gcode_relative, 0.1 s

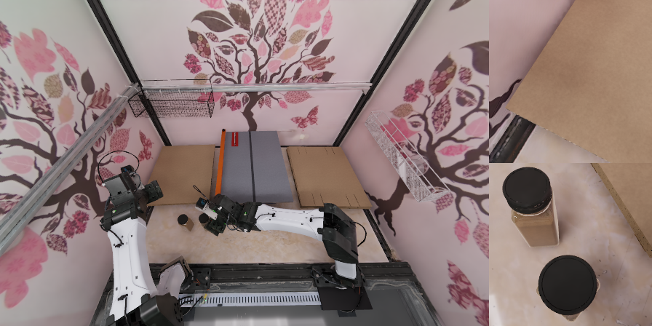R 201 207 137, 26 66 -70, 93 -37 0, 79. L 268 455 247, 67 35 -66, 46 -89 0, 75. Camera -58 63 800, 64 0 -77, -2 -100 -1

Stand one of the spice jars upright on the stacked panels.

T1 G91 G1 X3.2 Y7.8 Z-14.2 A-0.6 B0.1 C0.0 S79.5
